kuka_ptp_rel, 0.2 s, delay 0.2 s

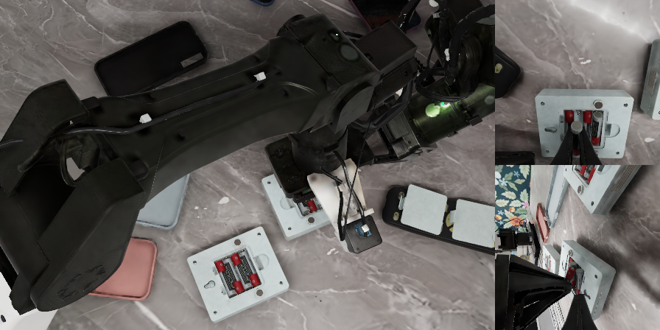R joints 15 114 65 -46 -58 -18, 272 -89 57, -27 80 -53, 33 -44 -84, 0. L joints -53 127 103 -67 10 104, 233 -50 50, -15 -8 -99, -39 92 -1, 9. Camera 11 13 723, 35 3 -94, 1 -100 -3

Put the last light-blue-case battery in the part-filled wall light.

L: PTP_REL {A1 -0.02, A2 0.00, A3 -0.17, A4 0.11, A5 0.00, A6 -0.02}
L: GRIP(1.5)
